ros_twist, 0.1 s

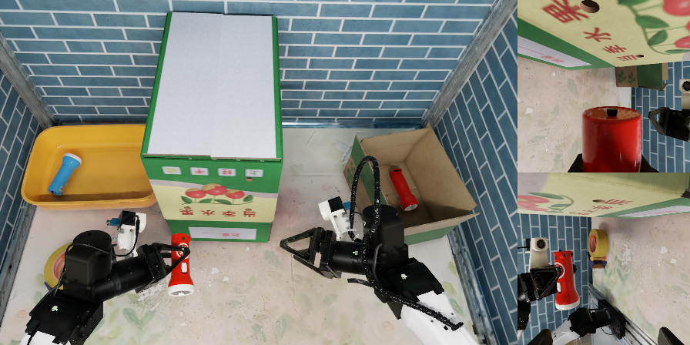R 264 -98 230, 28 87 -41, 2 -43 -90, 72. L 260 125 216, 48 -76 -44, 2 -49 87, 34. Camera -5 5 963, 52 -5 -85, -2 -100 4

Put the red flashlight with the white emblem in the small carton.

right_twist: {linear: {x: -0.124, y: 0.085, z: 0.028}, angular: {x: 0.65, y: 0.16, z: 0.24}}
right_gripper: {position: 0.073}
left_twist: {linear: {x: -0.002, y: -0.179, z: 0.054}, angular: {x: -0.71, y: 0.08, z: -0.24}}
left_gripper: {position: 0.014}
